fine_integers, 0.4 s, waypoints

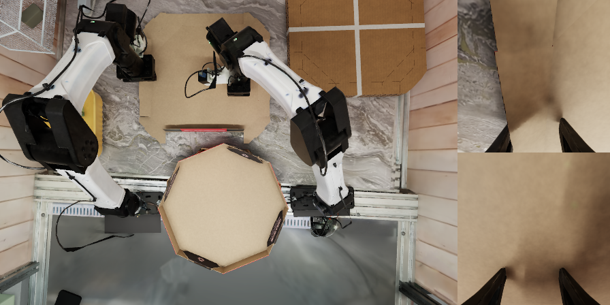R 371 -46 15, 0 -1 -100, 100 -1 0, 59. L 399 246 18, -2 -3 -100, 0 -100 3, 47. Camera 139 -13 739, 2 0 -100, -3 -100 0
37080,-4562,1496,22245,22046,-142,5938,39940,24593,1796,31138,-34,-269,4659

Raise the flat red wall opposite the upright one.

36986,-4350,96,22292,22074,-300,6038,40105,22523,4547,29630,-99,-157,3481
